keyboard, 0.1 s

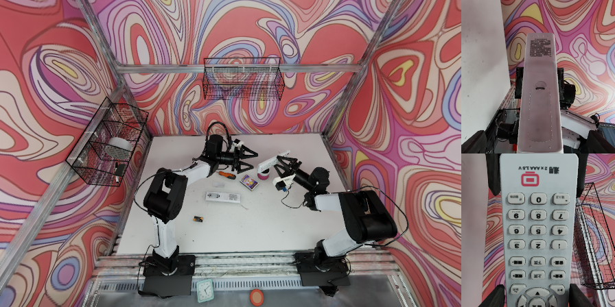R 205 678 508, -75 -7 65, 11 -99 2, 50. L 92 667 504, 99 13 -4, 13 -99 2, 82. Camera 891, -1 77 64, 100 1 0

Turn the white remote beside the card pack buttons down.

R> x42 L> d4 s4
